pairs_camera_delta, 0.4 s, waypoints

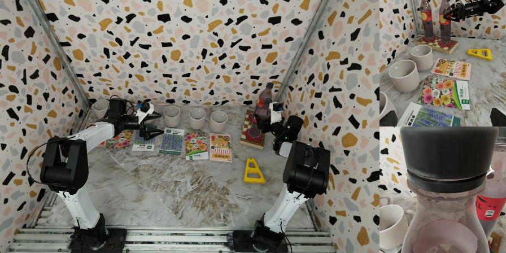R 349 -58 942, -33 -63 70, 94 -24 23, 60. L -132 -12 861, 94 2 33, 21 75 -63, 94. Camera 875, 2 -63 -77

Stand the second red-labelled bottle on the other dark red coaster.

R: position x=+0 y=+2 z=+2 rotation rx=-0.3 ry=+0.1 rz=+0.1 grip=+35 | L: position x=+0 y=-1 z=+0 rotation rx=+0.1 ry=-0.3 rz=-0.4 grip=+1
